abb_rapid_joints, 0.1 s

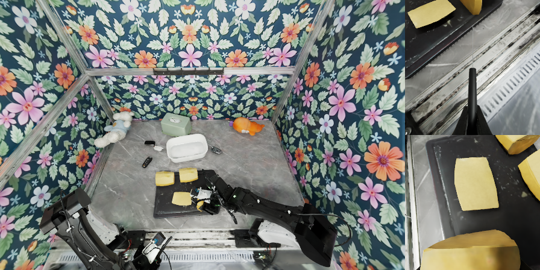R joints 52 65 29 -18 -15 -20, 141 -57 71, 14 61 -78, 97 -23 0, 64. L joints -137 74 41 -61 -42 -97, -45 106 87, 50 -45 -74, -66 -75 1, 9. Camera -112 -63 889, 63 0 -78, -1 -100 -1
T_ROB_R: MoveAbsJ [51.8,65.0,29.2,-17.7,-15.4,-20.3], vmax, fine, tool0;
T_ROB_R: g_MoveTo 63.6;
T_ROB_L: MoveAbsJ [-137.1,74.0,40.7,-61.3,-42.2,-97.0], vmax, fine, tool0;
T_ROB_L: g_MoveTo 9.3;

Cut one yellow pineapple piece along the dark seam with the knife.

T_ROB_R: MoveAbsJ [51.8,65.4,29.7,-18.9,-15.7,-20.2], vmax, fine, tool0;
T_ROB_R: g_MoveTo 61.1;
T_ROB_L: MoveAbsJ [-137.2,67.9,38.1,-55.8,-42.9,-83.8], vmax, fine, tool0;
T_ROB_L: g_MoveTo 0.5;
